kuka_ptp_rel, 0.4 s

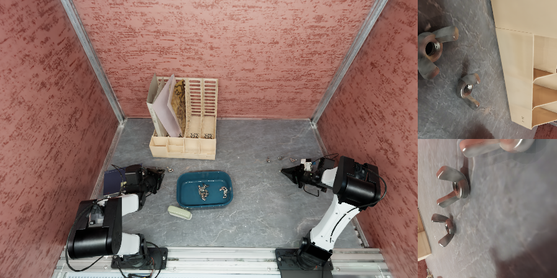R joints -24 113 46 5 -56 33, 376 -321 15, 57 64 -51, -35 -37 -86, 7. L joints 6 80 18 26 26 -74, 332 264 69, 77 -36 -53, 49 -20 85, 15. Camera -135 51 896, 63 0 -78, 1 -100 0

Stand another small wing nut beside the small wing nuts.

R: PTP_REL {A1 0.15, A2 -0.22, A3 -0.06, A4 -0.15, A5 -0.23, A6 0.14}
R: GRIP(5.0)
L: PTP_REL {A1 -0.25, A2 -0.51, A3 0.38, A4 -2.09, A5 -0.06, A6 0.57}
L: GRIP(16.6)
